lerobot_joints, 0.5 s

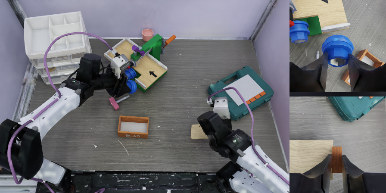R joints 35 42 31 -47 44 19, 190 -303 122, 71 -35 -62, -11 -91 39, 17. L joints -23 86 60 -11 32 14, 342 67 183, 41 -76 -50, -84 -53 12, 33. Camera -153 4 980, 49 -1 -87, -1 -100 0
{"right_j1.pos": 35.3, "right_j2.pos": 42.4, "right_j3.pos": 30.5, "right_j4.pos": -47.2, "right_j5.pos": 44.3, "right_j6.pos": 19.2, "right_grip.pos": 19, "left_j1.pos": -23.2, "left_j2.pos": 85.8, "left_j3.pos": 60.5, "left_j4.pos": -11.2, "left_j5.pos": 32.1, "left_j6.pos": 14.3, "left_grip.pos": 38}

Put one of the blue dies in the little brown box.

{"right_j1.pos": 35.3, "right_j2.pos": 42.4, "right_j3.pos": 30.5, "right_j4.pos": -47.2, "right_j5.pos": 44.3, "right_j6.pos": 19.2, "right_grip.pos": 1, "left_j1.pos": -34.1, "left_j2.pos": 94.4, "left_j3.pos": 77.4, "left_j4.pos": -42.8, "left_j5.pos": 19.8, "left_j6.pos": 30.5, "left_grip.pos": 24}
